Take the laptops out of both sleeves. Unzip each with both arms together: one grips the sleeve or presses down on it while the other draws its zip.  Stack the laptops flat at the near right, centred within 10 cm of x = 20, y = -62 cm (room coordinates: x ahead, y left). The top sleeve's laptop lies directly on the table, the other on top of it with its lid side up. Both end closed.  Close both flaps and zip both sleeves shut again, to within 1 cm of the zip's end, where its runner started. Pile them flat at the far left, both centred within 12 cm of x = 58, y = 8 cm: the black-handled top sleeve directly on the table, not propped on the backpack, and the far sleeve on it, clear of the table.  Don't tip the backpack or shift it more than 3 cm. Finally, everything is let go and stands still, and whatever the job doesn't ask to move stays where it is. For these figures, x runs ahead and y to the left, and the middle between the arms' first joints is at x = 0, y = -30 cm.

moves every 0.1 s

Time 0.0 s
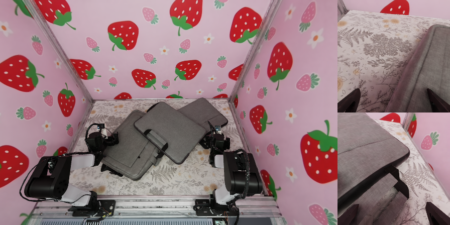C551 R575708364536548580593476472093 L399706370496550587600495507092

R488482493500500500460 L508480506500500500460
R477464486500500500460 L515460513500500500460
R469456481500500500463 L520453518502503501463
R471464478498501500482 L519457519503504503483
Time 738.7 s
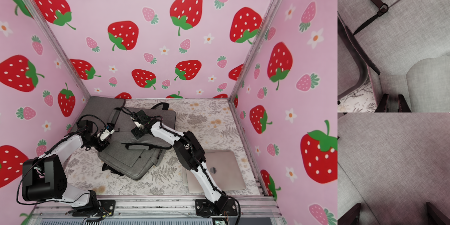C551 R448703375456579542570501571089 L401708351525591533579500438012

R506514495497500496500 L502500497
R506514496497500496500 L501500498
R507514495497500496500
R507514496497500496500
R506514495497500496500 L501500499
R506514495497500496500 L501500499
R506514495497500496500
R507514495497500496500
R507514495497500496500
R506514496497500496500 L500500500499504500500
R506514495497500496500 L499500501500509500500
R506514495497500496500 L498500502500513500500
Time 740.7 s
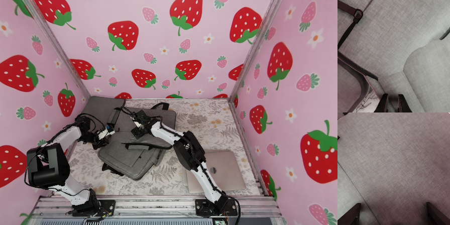C551 R447703376456579543570501571089 L400708353536591519554496416013

R507514495497500496500 L497500507504520502500
R507514495497500496500 L497500507504520501500
R507514494497500496500 L498501507503519501500
R507514494496500495500 L498501507503514501500
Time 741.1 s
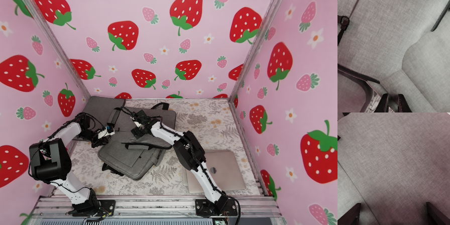C551 R447703376455578543570501571089 L399708354539591512538496408013

R507514494496500495500 L498501506504509501500
R508514494496500495500 L498501505504505501500
R508514494496500495500 L499501505504503501500
R508514494496500495500 L499501505503501501500
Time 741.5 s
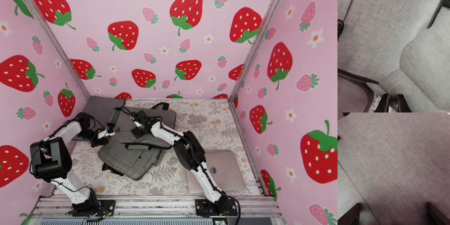C551 R447703376455578543570501571089 L399708354540591511533497406012

R508514494496500495500 L499501505
R507514494496500495500 L498501505
R507514494496500495500 L499501505
R508514494496500495500 L499501504
R508514494496500495500 L499501504
R508514494496500495500 L499501503
R508514494496500495500 L499501503
R507514494496500495500 L499501503
R508514494496500495500 L499501503
R508514494496500495500 L499501503
R508514494496500495500 L499501503
R507514493496500495500 L499500503
R508514494496500495500 L499500503
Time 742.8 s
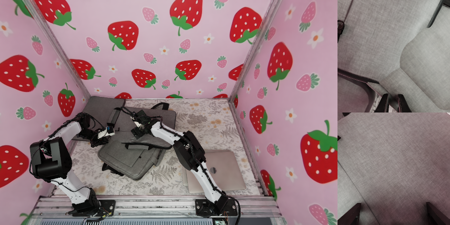C551 R447703376455578543570501571089 L399708354540591511533498405012

R508514494496500495500 L499500502
R507514493496500495500 L499500502
R507514493496500495500
R507514493496500495500
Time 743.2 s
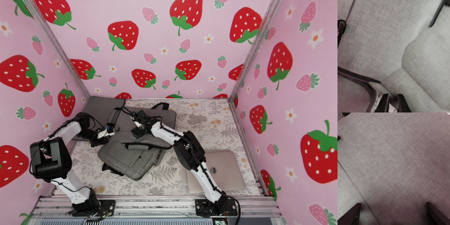C551 R447703376455578543570501571089 L399708355539591512533499405012

R507514493496500495500
R507514493496500495500
R507514494496500495500 L499500500500496500500
R506514495496500495500 L499500501500491500500
R506513495496500495500 L500500501499487500500
R506512495496500495500 L500499502499485500500
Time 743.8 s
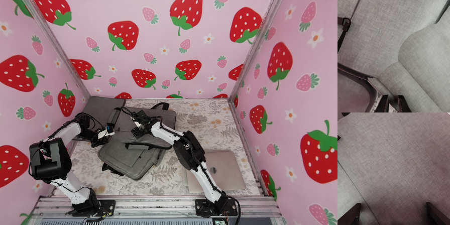C551 R447703376455578543570501571089 L399708355539591515538499407012

R506512495496500495500 L499498503499493500500
R506512495496500496500 L498498505499501501500
R506511495496500496500 L498498506499508501500
R506512495496500496500 L497498507499513501500
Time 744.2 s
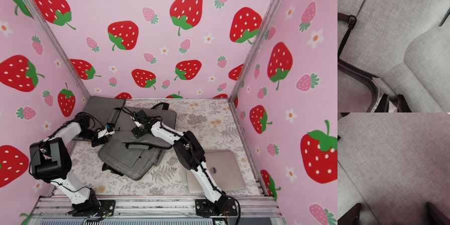C551 R448703377456578543571501571089 L398708356539591515538499408012

R506512494496499495500 L498499505499516501500
R505512493496499495500 L499499502499518501500
R505512493496499495500 L501499497498520500500
R505513493496499495500 L501499494497522500500
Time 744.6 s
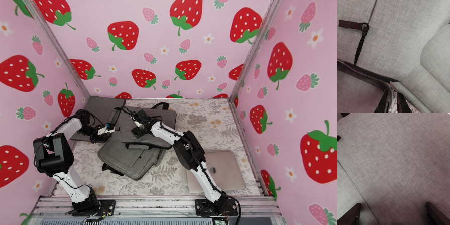C551 R448703377456578543571501571089 L397708362540590513526502404012

R505513493496499495500 L501500491496523501500
R505513493496499495500 L502500489495523501500
R505513493496499496500 L501500487494523502500
R505513493496499496500 L501500487494523502500
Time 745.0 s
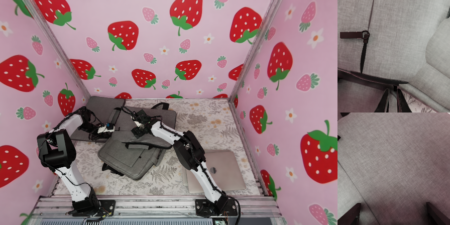C551 R448703377456578543571501571089 L398708365543590508510504401012

R505513493496499495500 L501500488494521503500
R505513493496499495500 L501500488494519503500
R505513493496499495500 L501500487494517503500
R505513493496499496500 L501500485493513503500
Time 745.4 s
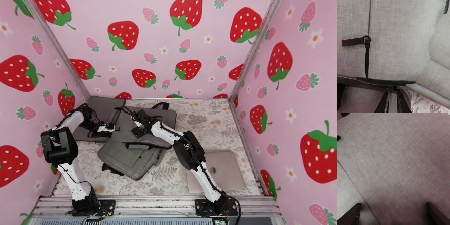C551 R448703377456578543571501571089 L398708367544590504499505400012

R505513493496499496500 L500500483493511503500
R505513493496499496500 L500500482493509504500
R505513493496499495500 L500500481493509504500
R506513494497500495500 L500500481493508504500
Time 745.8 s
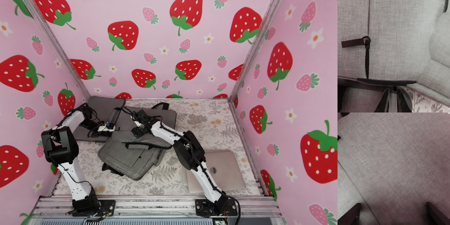C551 R448703377456578543571501571089 L398708367544590504498505400012

R505513493496500495500 L500500481493508504500
R505514493496499496500 L500500481492507503500
R505513493496499496500 L500500481492505502500
R505514493496499495500 L501501482492503501500
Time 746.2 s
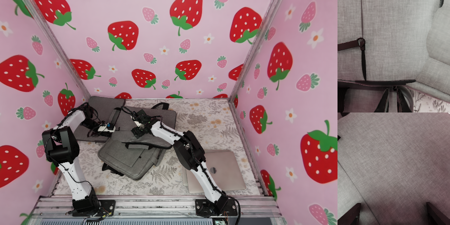C551 R448703377456578543571501571089 L398708367541591502491506401012

R505514493496499495500 L501501482492501500500
R505513493496499496500 L501501484492500499500
R505513493496499496500 L501500487493499499500
R505513493496499496500 L502500490495498499500
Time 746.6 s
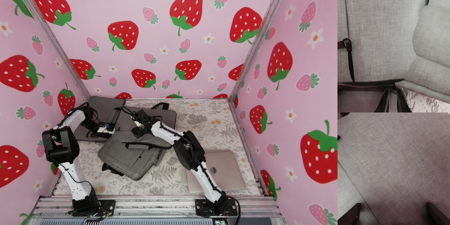C551 R448703377456578543571501571089 L397708364540592497488502401012

R506513494497500495500 L502500494496498498500
R506513494497500495500 L503500497497497498500
R505513493496499496500 L503500498498497498500
R505513493496499496500 L503500499499498498500
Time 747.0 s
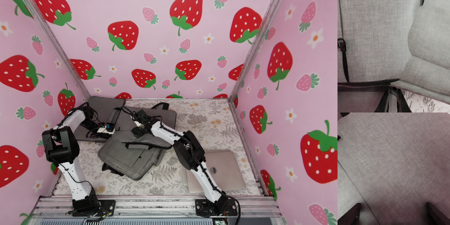C551 R448703377456578543571501571089 L397708363540592495488500401012

R505513493496499496500 L503500499499498498500
R506513493496500496500 L503500499499498498500
R506513494497500495500 L503500500499498498500
R505513493496499495500 L503500500
R505513493496499496500 L503500500
R505513493496499496500 L502500501
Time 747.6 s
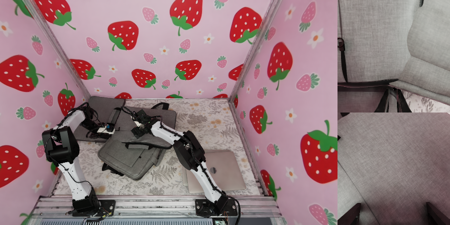C551 R448703377456578543571501571089 L397708362540592495489499401012

R505513493496499496500 L502500501
R505513493496500496500 L502500501
R505513494497500495500 L502500502
R506513495497500495500 L504500507
R506513495496499496500 L505500512
R506513495496499496500 L506500517
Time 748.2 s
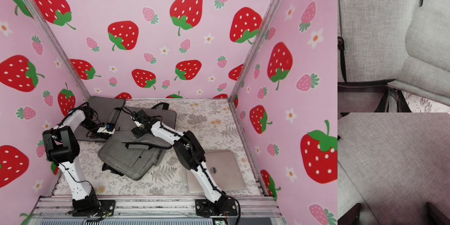C551 R448703377456579543571501571089 L397708362541591492490496401012

R506513495496499496500 L506500522
R506513495497500496500 L506499521504500500500
R506513495497500496500 L507499522505500500500
R506513495497500496500 L507499523506500501500
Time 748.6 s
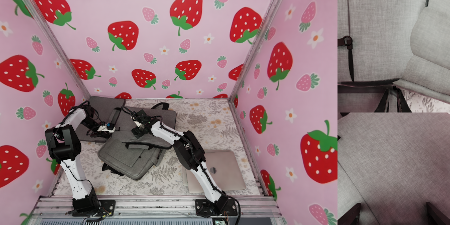C551 R448703377456579543571501571089 L398708364542590490491494401012

R505513495497499496500 L507499525506500501500
R506513495497499496500 L507499526506500501500
R505513495497499496500 L507499526507501501500
R505513495497499496500 L507499526507501501500
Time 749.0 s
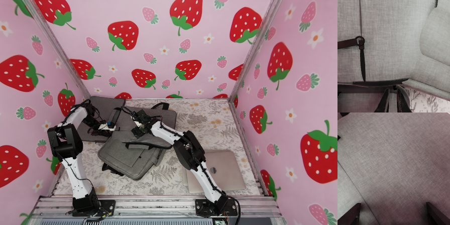C551 R448703377456579543571501571089 L398708367542590490491493401012

R505513495497499496500 L507499525507500500500
R505513495497499496500 L507499522507500500500
R505512495497499496500 L507499520507500501500
R505512495497499496500 L506499519507501501500
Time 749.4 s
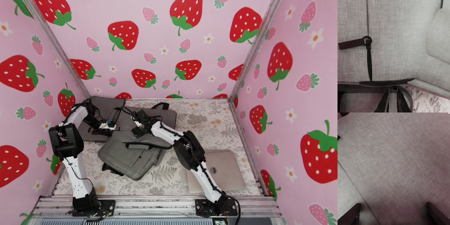C551 R448703377456579543571501571089 L398708368542590490491493401012

R505513495497499496500 L506500519507501501500
R505512495497499496500 L506499518507501501500
R505513495497499496500 L506500518507501501500
R505512495497499496500 L506500517507501501500
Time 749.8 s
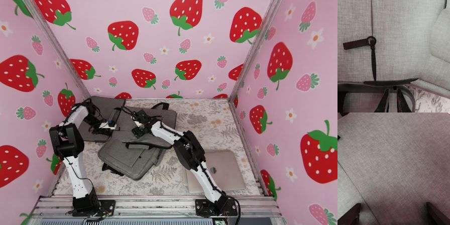C551 R448703377456579543571500571089 L398708370542591491491494401012

R505513495497499496500 L505500514507501501500
R505512495497499496500 L504500509505501500500
R504512494497499496500 L504499507504501500500
R504512494497499496500 L503499506503502500500
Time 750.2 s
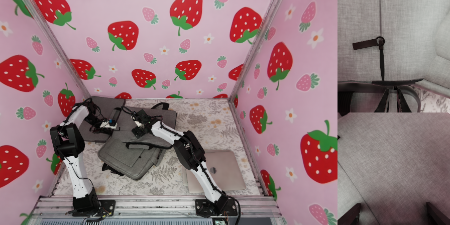C551 R448703377456579543571500571089 L399708371541591493492496400012

R504512494497499496500 L503499506503502500500
R504512494497499496500 L503499506503502500500
R504512494497499496500 L503499505503502500500
R504512494497499496500 L503499504503502500500
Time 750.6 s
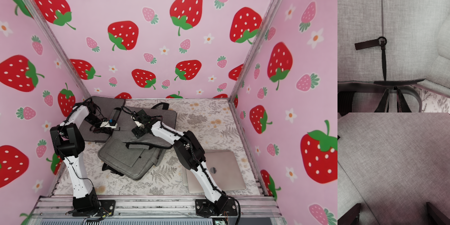C551 R448703377456579543571500571089 L399708372541591494492497400012

R504512495497499496500 L503499503503501499500
R504512494497499496500 L503499503
R504512494497499496500 L503499502
R503512494497499496500 L503499502
R504512494497499496500 L503499502
R504512494497499496500 L502499501
R504512494497499496500 L502499501
R503512494497499496500 L502499501
R504511494497499496500 L503499501
R504512494497499496500 L503499501
R504512494497499496500 L502499501
R504512494497499496500 L502499501
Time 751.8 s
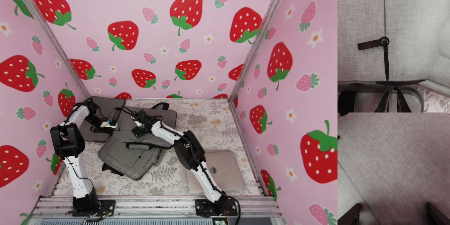C551 R448703377456579543571500571089 L399708372541591494492498400012

R505513495497499496500 L504499504
R507514495497499496500 L505500507
R506514495497499496500 L505500510
R506514495497499496500 L505499511
R506514495497499496500 L505500509
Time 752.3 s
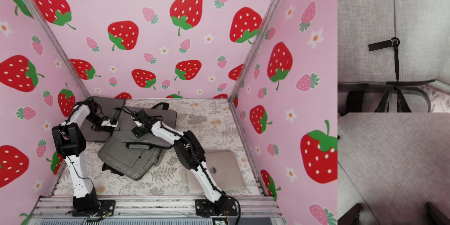C551 R448703377456579543571500571089 L399708376540591496491500400012

R506514495497499496500 L505500507
R506514495497499496500 L505500507
R506514495497499496500 L505499508
R506514494497499496500 L504500507
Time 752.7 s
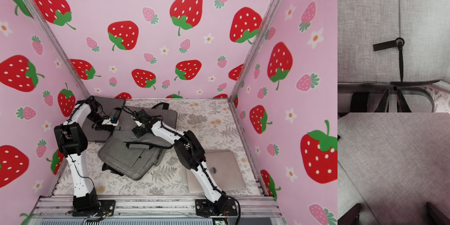C551 R449703377456579544571500571089 L400708377540591495491498400012

R505514493497499496500 L503500505
R504514492496499496500 L503500504
R504514492496499496500 L502500504
R504514492497499496500 L502500504
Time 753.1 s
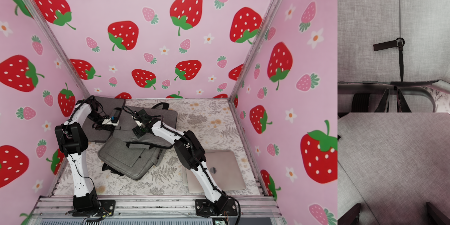C551 R449703378456579544571500570089 L400708377541591494491498400012

R504514492496499496500 L502500503
R504514492496499496500 L502500503
R504514492496499496500 L502500503
R504514492496499496500 L502500503
R504514492496499496500 L502500503
R504514492497499496500 L502500503
R504514492497499496500 L502500502
R504514492496499496500 L502500502
R504514492496499496500 L502500502
R503514492496499496500 L502500502
R503514492497499496500 L501500502
R503514491496499496500
R503514491496499496500
R503514492496499496500
R503514492496499496500
R503514491496498496500
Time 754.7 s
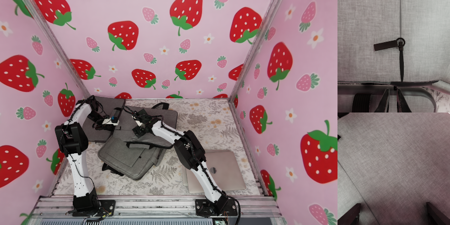C551 R449703378456579544571500570089 L400708378541591495491498400012

R503514491496499496500 L501500501500501500522
R503514491496499496500 L501499500500501500522
R503514491497499496500 L497499499500501502514
R503514491497499496500 L487498495499499504500
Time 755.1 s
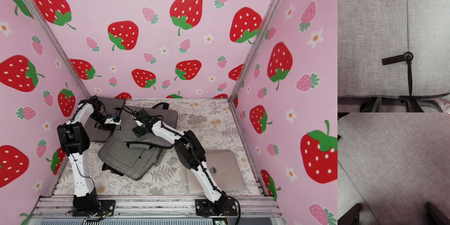C551 R449703378457579544571500570089 L404709380544590496490501401033

R503514491496498496500 L486498494498499504500
R503514491496498496500 L487498494498499504500
R503514491496498496500 L487498494498499504500
R503514492497499496500 L488498494498499504500
R503514492497499496500 L490498494498500503500
R503514492497499496500 L491498495498500503500
R503514491496498496500 L491498497499500503500
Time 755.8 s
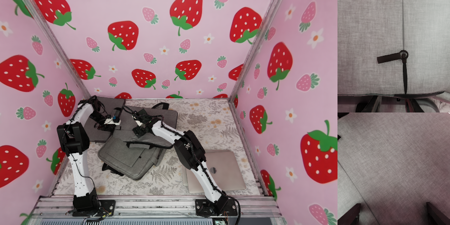C551 R449703378457579544571500570089 L403709378544590494490498401034

R503514491496498496500 L493498499
R503514491496498496500 L496499501
R503514492497499496500 L498499501
R503514492497499496500 L499498502
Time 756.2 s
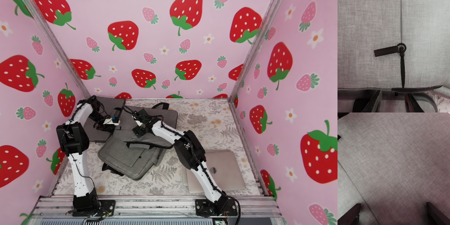C551 R449703378457579544571500570089 L402709378542591494490497401034

R503514492497499496500 L500498502
R503514491496498496500 L500498501
R503514491496498496500
R503514491496498496500
R505495494498500498500 L496486500500497500500
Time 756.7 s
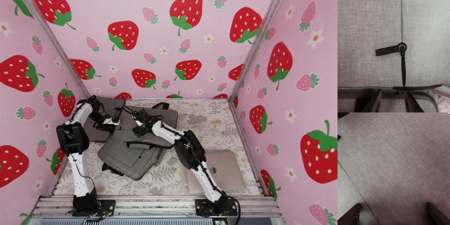C551 R449703378457579544571500570089 L402708378542591494490498401034

R506476497499501499500 L491472499499494500500
R511477492496503499500 L492473499498491501500
R514479488494504498500 L496482497497490500500
R516480487494505498500 L502493493495490500500
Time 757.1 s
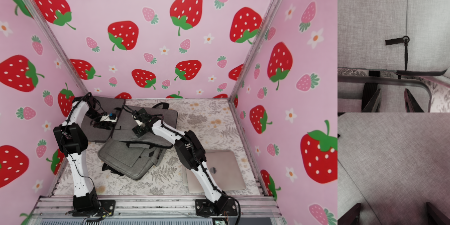C551 R450702377458580542572501570089 L399702379541591497496499400034

R517480486494505498500 L504495495496491500500
R516480487494506499500 L504494496497492500500
R515479488495506500500 L504493498498492501500
R514479489495507501500 L504493499499493501500
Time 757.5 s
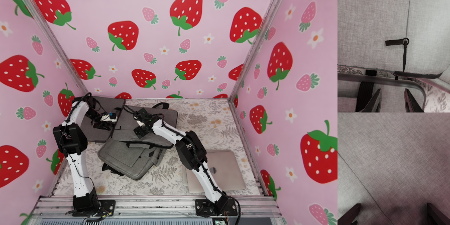C551 R453702374461583540573501568089 L399702378541591496502495400034

R513478489495507501500 L504494499499493501500
R511478491496506502500 L504495500500494501500
R509478493497505502500 L504496501500496501500
R507478495498504502500 L504496502501497501500
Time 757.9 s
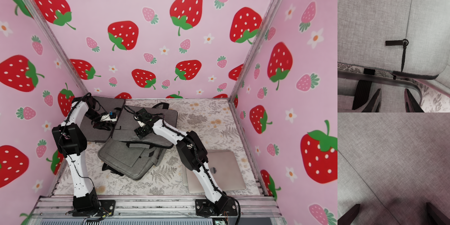C551 R455702373464585538575502566089 L399702377541591496507493400034

R505478496499504503500 L503496502
R505478496499504503500 L503496502
R504478496499504503500 L502497502
R503479497500503503500 L502498502
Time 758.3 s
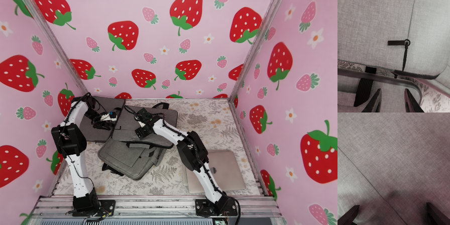C551 R457702370467588535577504564089 L399701378541591498509494401034

R498480501503501504500 L502500501
R495480505505500505500 L502501500
R492481508506499505500 L502501500
R491481510506499505500
